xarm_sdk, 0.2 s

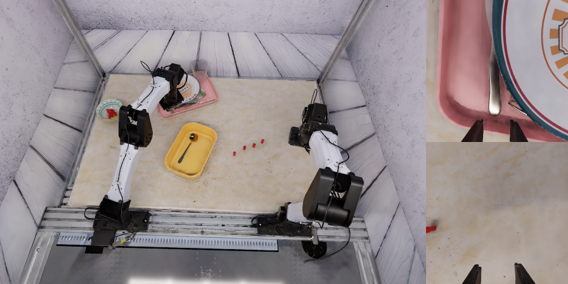R 316 -369 121, 41 -8 -91, -19 -98 0, 29. L 517 172 40, 16 10 -98, 57 -82 1, 22. Camera -165 -37 951, 48 1 -87, 3 -100 1
right.set_servo_cartesian([316.2, -369.3, 121.3, 179.9, -24.7, -10.9])
right.set_gripper_position(284)
left.set_servo_cartesian([516.8, 172.2, 39.8, 179.6, -11.1, 35.1])
left.set_gripper_position(219)

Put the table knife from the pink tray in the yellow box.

right.set_servo_cartesian([316.3, -369.3, 121.3, 179.9, -24.7, -10.9])
right.set_gripper_position(295)
left.set_servo_cartesian([515.2, 175.2, 26.7, 179.8, -9.8, 35.5])
left.set_gripper_position(213)
